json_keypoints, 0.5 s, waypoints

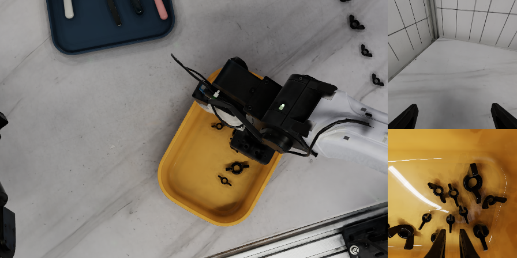R 233 -109 31, 8 7 -99, 69 -72 0, 19. L 395 349 99, 89 33 -32, 35 -94 3, 92. Camera 156 8 772, 14 -3 -99, -29 -96 -1
{"right": {"points": [223.8, -117.9, 150.7, 219.5, -95.1, 31.3, 246.7, -123.5, 31.4]}, "left": {"points": [288.4, 309.6, 138.0, 414.7, 296.4, 100.8, 375.3, 400.8, 97.6]}}

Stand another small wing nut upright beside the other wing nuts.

{"right": {"points": [222.2, -119.0, 145.1, 217.7, -95.8, 25.9, 245.1, -124.3, 25.8]}, "left": {"points": [288.4, 309.6, 138.2, 414.8, 296.5, 101.1, 375.4, 400.8, 97.9]}}
